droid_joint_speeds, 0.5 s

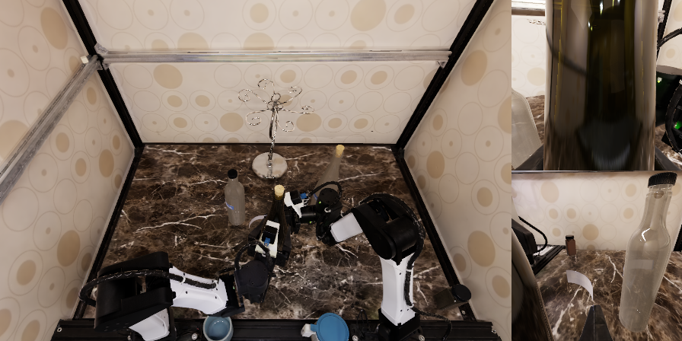R joints 26 120 47 75 -69 3, 305 18 147, -9 100 2, 100 9 -1, 0. L joints -76 89 27 62 -54 2, 236 2 208, 95 -32 -2, -32 -95 -2, 69. Camera -127 54 899, 63 0 -77, 1 -100 0

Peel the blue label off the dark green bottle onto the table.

[-0.33, -0.17, -0.25, -0.11, -0.21, -0.17, 1.00, 0.00, 0.00, 0.00, 0.00, 0.00, 0.00, 0.69]
